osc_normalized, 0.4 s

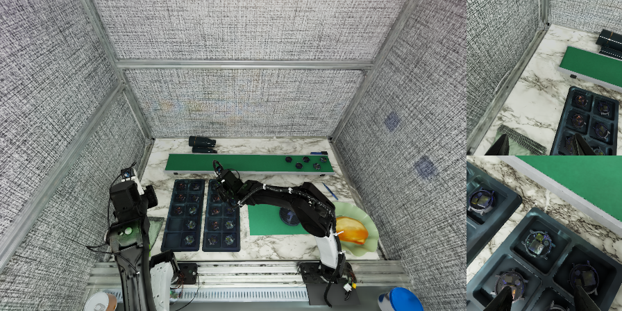R 346 109 72, 56 37 -74, 57 -82 2, 52. L 220 393 267, 78 32 -54, 38 -93 0, 52. Camera -131 69 885, 64 -1 -77, -1 -100 1

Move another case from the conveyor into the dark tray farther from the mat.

[0.318, -0.635, 0.016, -0.003, 0.022, -0.203, -0.13, 0.000, 0.000, 0.000, 0.000, 0.000, 0.000, -0.13]
